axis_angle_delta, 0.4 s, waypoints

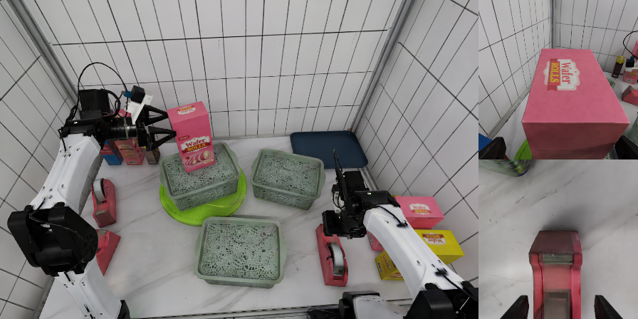R 225 -310 104, 21 -2 -98, -10 -99 0, 56. L 462 168 351, 32 -92 -23, -94 -34 2, 91. Camera -94 -15 818, 66 -2 -75, -6 -100 -2

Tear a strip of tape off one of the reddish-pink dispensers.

right position: 1.0 0.3 -1.9; rotation: 0.05 -1.00 0.00 1.5; gripper: 5.6
left position: -1.3 2.1 0.2; rotation: -0.05 0.32 -0.95 0.7; gripper: 9.2
